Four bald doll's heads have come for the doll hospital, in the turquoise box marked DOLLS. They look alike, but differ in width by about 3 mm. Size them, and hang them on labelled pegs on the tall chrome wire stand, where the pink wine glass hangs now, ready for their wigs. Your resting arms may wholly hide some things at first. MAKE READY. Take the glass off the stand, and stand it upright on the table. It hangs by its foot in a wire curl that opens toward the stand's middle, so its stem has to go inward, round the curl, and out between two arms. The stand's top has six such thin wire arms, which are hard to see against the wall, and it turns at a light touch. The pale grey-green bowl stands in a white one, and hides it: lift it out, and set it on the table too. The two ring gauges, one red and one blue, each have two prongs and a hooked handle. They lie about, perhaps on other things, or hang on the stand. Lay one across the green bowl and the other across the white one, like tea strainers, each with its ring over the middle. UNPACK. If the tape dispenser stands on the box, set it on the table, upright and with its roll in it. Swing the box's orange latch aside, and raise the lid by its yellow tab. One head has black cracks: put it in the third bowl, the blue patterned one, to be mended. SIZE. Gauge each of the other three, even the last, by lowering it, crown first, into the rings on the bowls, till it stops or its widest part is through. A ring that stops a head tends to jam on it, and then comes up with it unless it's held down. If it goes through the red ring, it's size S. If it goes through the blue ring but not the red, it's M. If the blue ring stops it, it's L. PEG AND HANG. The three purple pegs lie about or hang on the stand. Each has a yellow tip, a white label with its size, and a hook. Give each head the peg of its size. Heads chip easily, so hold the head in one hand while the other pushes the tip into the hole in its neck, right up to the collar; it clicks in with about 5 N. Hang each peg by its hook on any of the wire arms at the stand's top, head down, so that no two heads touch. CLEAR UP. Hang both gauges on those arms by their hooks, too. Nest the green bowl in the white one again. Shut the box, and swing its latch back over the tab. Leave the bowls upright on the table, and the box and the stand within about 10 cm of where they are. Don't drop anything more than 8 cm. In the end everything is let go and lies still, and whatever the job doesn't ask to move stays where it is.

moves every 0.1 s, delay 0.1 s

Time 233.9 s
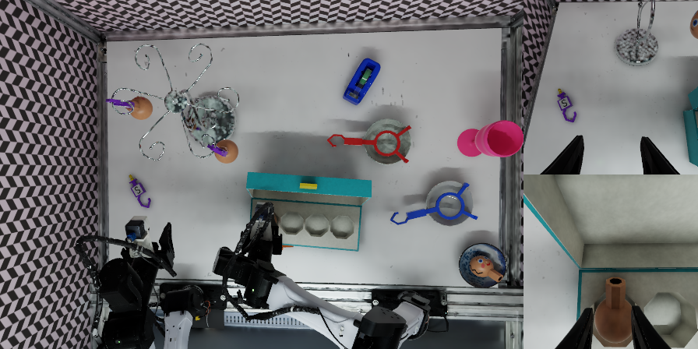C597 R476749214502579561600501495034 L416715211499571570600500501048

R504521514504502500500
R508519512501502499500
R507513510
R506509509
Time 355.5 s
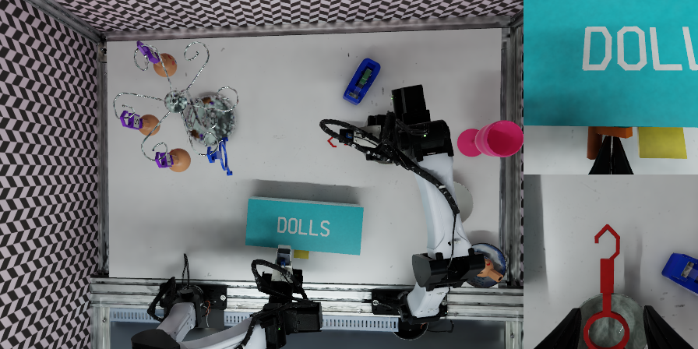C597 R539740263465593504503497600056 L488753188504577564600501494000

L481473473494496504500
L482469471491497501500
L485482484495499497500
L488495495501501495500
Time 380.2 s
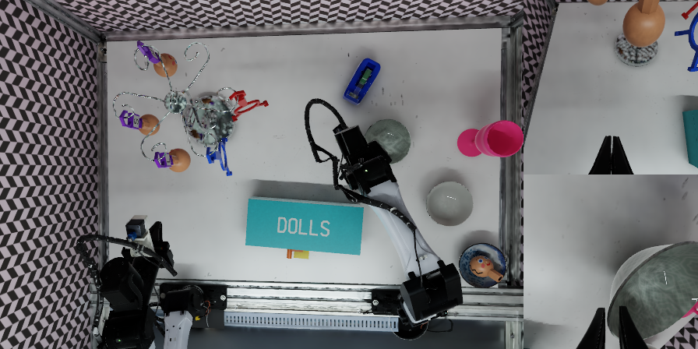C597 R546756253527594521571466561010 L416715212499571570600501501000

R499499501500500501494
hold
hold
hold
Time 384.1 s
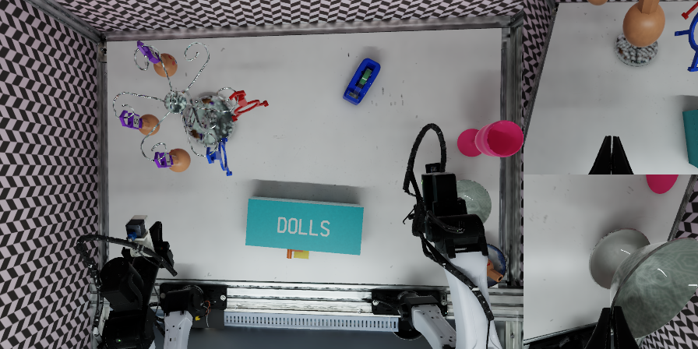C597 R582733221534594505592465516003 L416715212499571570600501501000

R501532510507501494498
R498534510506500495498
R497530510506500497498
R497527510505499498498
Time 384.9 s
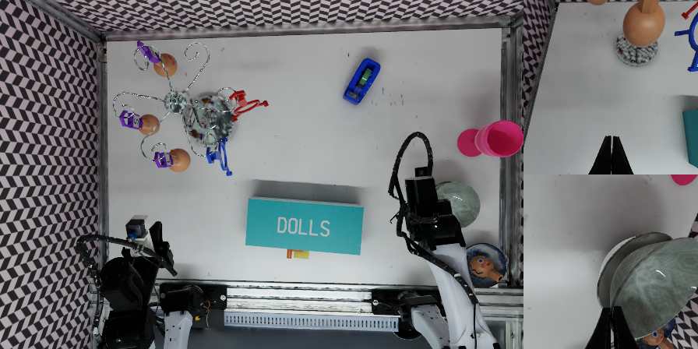C597 R583750218540591507590459515003 L416715212499571570600501501000

R498507504
R498506504
R499506503
R499506503
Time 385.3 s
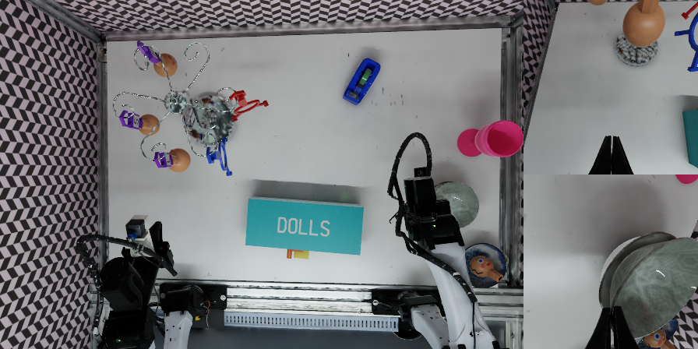C597 R583750219540591507590459515003 L416715212499571570600501501000

R499505502
R499503502
hold
hold
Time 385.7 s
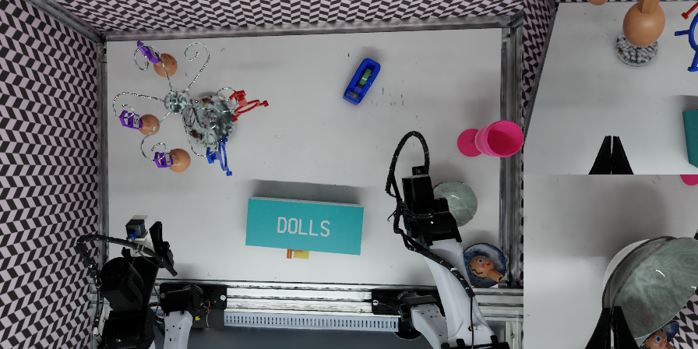C597 R582752220540591507590459516003 L416715212499571570600501501000

hold
hold
R501499496498501500528
R501499492497502500528
R494489490496502501518
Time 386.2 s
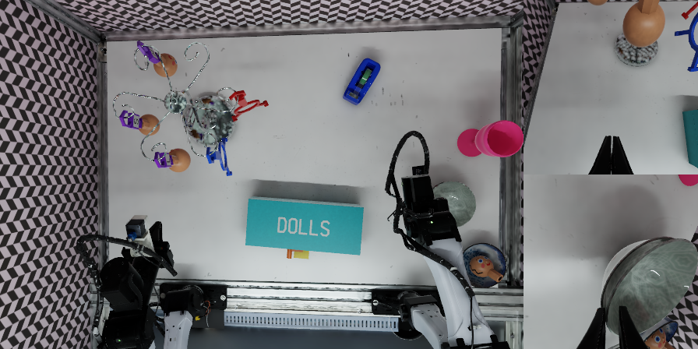C597 R583751220541591507589458515020 L416715212499571570600501501000

R487479489496501503500
R479465496506498510500
R476457502516496517500
R479449500528495525500
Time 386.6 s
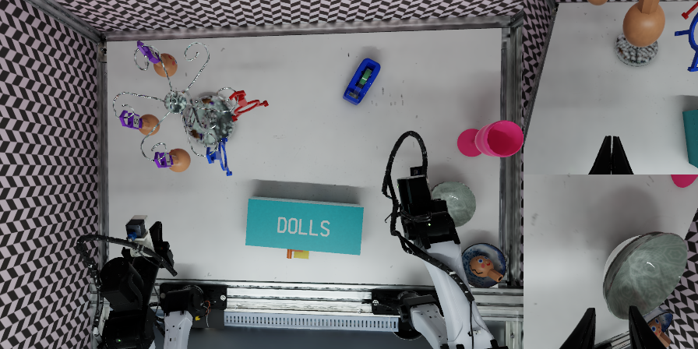C597 R580746219540591509590459515030 L416715212499571570600501501000

R481444500536493530500
R486447496538492531500
R488451494537492530500
R488459496532492526500
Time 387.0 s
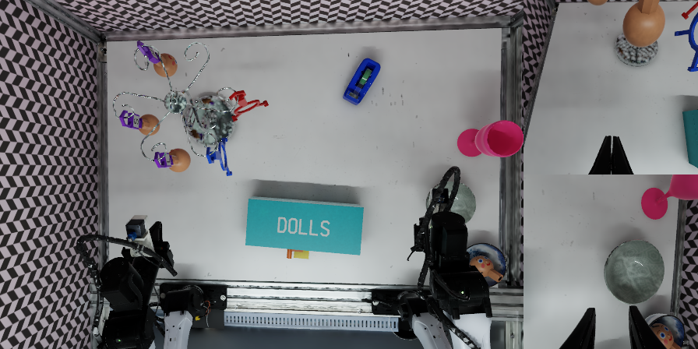C597 R579728217519588543597478504030 L416715212499571570600501501000

R487464497529492522500
R491475498521494516500
R496482498515497511500
R496488502510496507500
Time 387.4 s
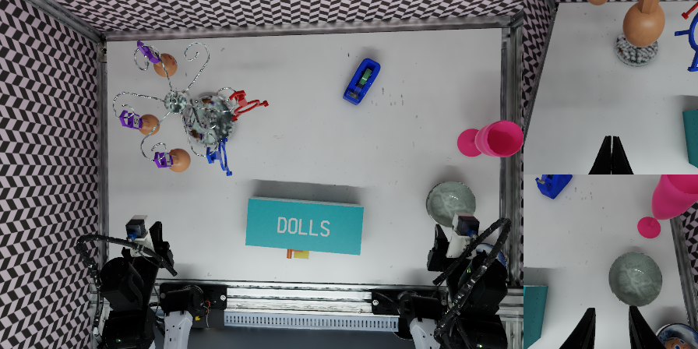C597 R580718213506576565600495497030 L416715212499571570600501501000

R493492505507495505500
R491495506505494504500
R491495506505494503500
R492495506505494503500
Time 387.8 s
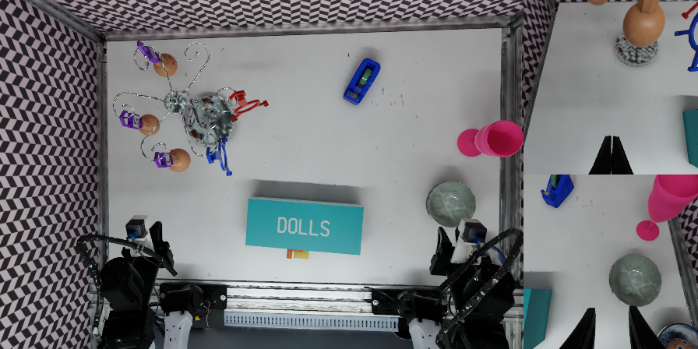C597 R581717212505574567600498496030 L416715212499571570600501501000

R492495506505494502500
R494494505505495502500
R495495504504497501500
R497497503
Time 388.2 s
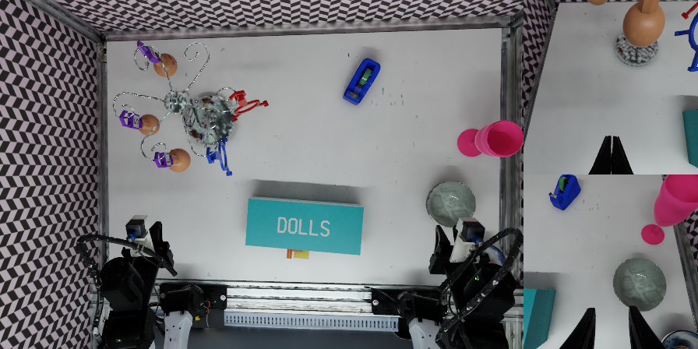C597 R579716213501572569600499500030 L416715212499571570600501501000

hold
hold
hold
hold
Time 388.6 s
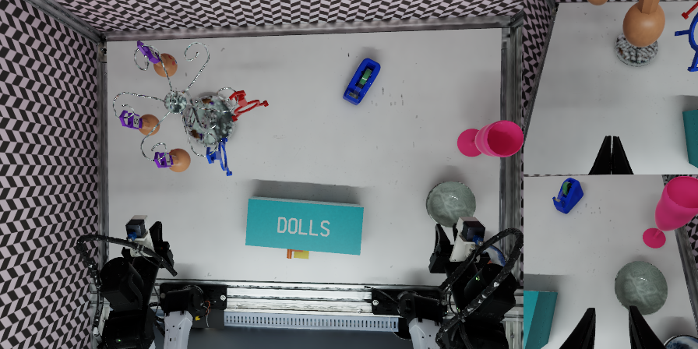C597 R579716214500571570600500500030 L416715212499571570600501501000

hold
R500501499499500500530 L500500500500500500540
R501501499499500500530 L500500500500500500540
R501501499499500500516 L500500500500500500540
L500500500500500500521
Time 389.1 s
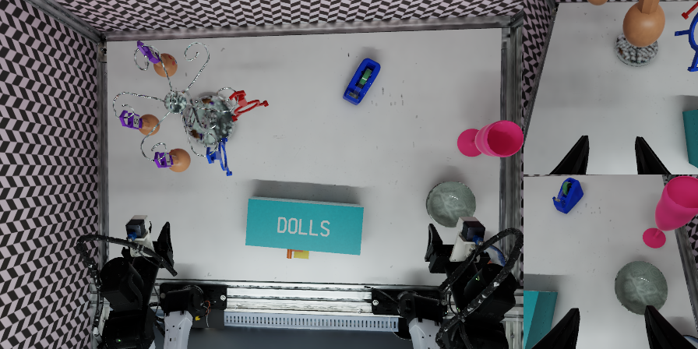C597 R579716214500571570600500500059 L416715212499571570600501501042

L500500500500500500514
hold
hold
hold
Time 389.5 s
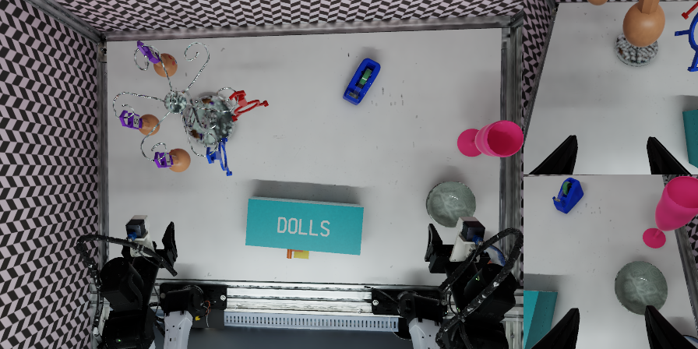C597 R579716214500571570600500501059 L416715212499571570600501501059

hold
hold
hold
hold
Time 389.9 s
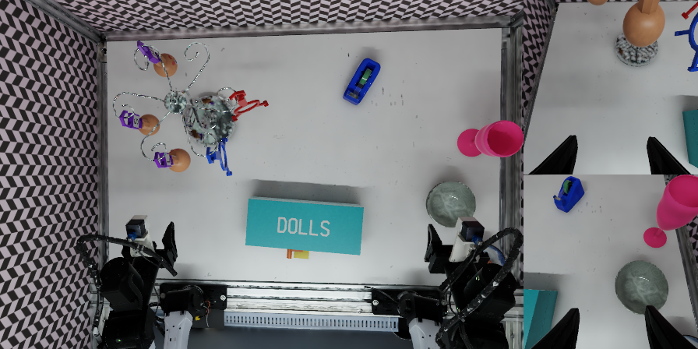C597 R579716214499571570600500501059 L416715212499571570600501501059

hold
hold
hold
hold
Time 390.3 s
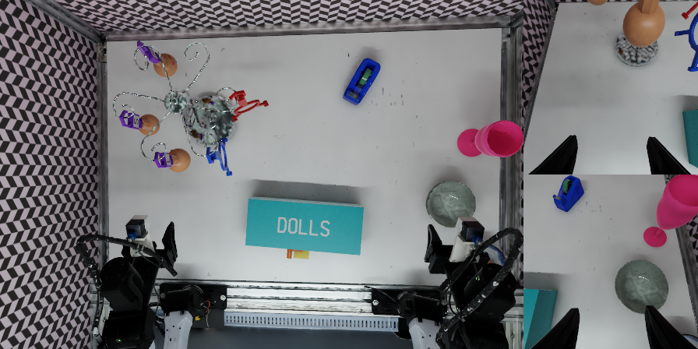C597 R579716213499572570600500501059 L416715212499571570600501501059

hold
hold
hold
hold
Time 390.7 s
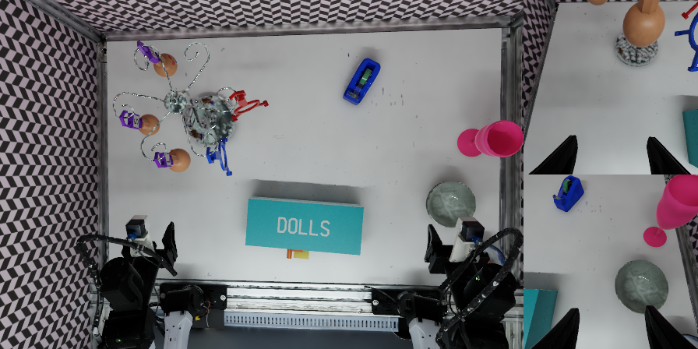C597 R579716213499572570600500501059 L416715212499571570600501501059

hold
hold
hold
hold
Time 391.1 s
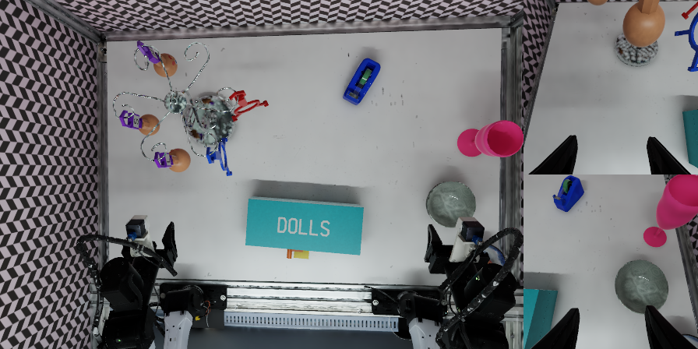C597 R579716213499572570600500501059 L416715212499571570600501501059

done
